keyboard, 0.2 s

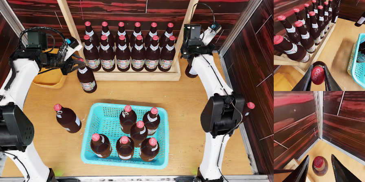R 350 615 594, 70 39 60, 63 5 -77, 56. L -221 640 491, 70 58 41, 50 0 -87, 29. Camera 867, 3 88 48, 100 -3 0

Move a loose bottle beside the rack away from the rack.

R> d1 f2 w1 x7 L> f5 x29
